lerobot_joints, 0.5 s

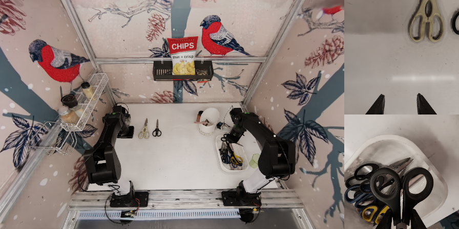R joints 3 93 73 -66 4 -47, 303 -305 108, 6 -6 -100, 74 -67 8, 21. L joints 8 90 75 -63 3 9, 318 342 139, 20 0 -98, -1 -100 0, 37. Camera -148 70 883, 65 0 -76, -1 -100 0
{"right_j1.pos": 2.7, "right_j2.pos": 93.4, "right_j3.pos": 73.2, "right_j4.pos": -65.9, "right_j5.pos": 3.6, "right_j6.pos": -46.8, "right_grip.pos": 24, "left_j1.pos": 8.3, "left_j2.pos": 89.8, "left_j3.pos": 75.2, "left_j4.pos": -63.4, "left_j5.pos": 3.2, "left_j6.pos": 8.5, "left_grip.pos": 43}

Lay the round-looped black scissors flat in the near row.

{"right_j1.pos": 2.7, "right_j2.pos": 93.3, "right_j3.pos": 73.2, "right_j4.pos": -66.2, "right_j5.pos": 3.6, "right_j6.pos": -46.8, "right_grip.pos": 0, "left_j1.pos": 8.3, "left_j2.pos": 90.1, "left_j3.pos": 75.2, "left_j4.pos": -63.4, "left_j5.pos": 3.2, "left_j6.pos": 8.6, "left_grip.pos": 44}
